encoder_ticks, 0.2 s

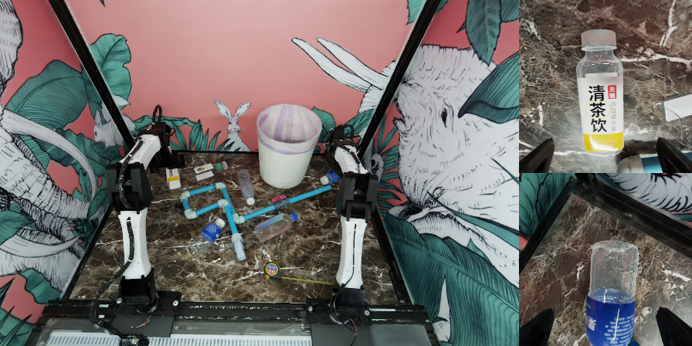R joints -3 139 124 -49 19 50, 567 -387 85, 38 -35 -86, -81 -57 -13, 93. L joints 5 133 120 -64 -3 -12, 504 357 91, 21 7 -98, 30 -95 -1, 93. Camera -175 -42 882, 65 1 -76, 4 -100 2
2016,3631,3457,1491,2263,2613,93,2109,3559,3413,1323,2010,1909,93

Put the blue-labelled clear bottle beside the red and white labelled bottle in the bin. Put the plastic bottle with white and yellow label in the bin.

2011,3683,3558,1391,2283,2661,93,2113,3561,3418,1278,2017,1895,93
